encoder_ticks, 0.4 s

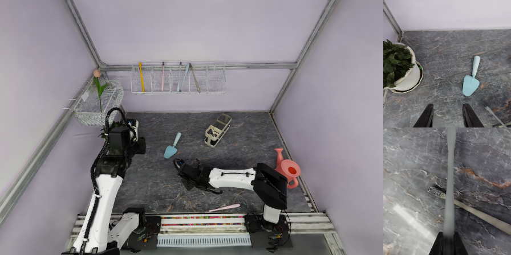R joints 67 107 68 -24 14 22, 209 73 44, 39 30 -87, 64 -77 2, 13. L joints -2 55 64 -45 0 0, 301 292 284, 80 -3 -60, -4 -100 0, 35. Camera -114 54 884, 63 -1 -78, -1 -100 0
2806,3263,2817,1770,2208,2304,13,2025,2679,2779,1539,2047,2049,35

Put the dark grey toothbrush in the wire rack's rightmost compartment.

2805,3247,2831,1779,2214,2306,9,2025,2679,2779,1539,2047,2049,36
